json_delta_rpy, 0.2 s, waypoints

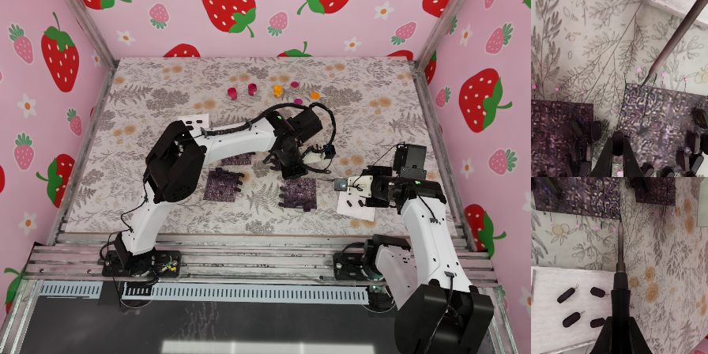R 207 -278 81, 51 27 -82, 86 -6 51, 15. L 262 -115 41, 5 -29 -96, -99 -13 -1, 9. Camera -168 -40 832, 46 2 -89, 2 -100 -2

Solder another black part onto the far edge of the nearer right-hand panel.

{"right": {"position": {"x": 0.2, "y": 0.0, "z": 0.1}, "grip": 0.00}, "left": {"position": {"x": -9.2, "y": -19.1, "z": -0.8}, "rotation": {"roll": -2.1, "pitch": 0.5, "yaw": -6.6}, "grip": 0.00}}
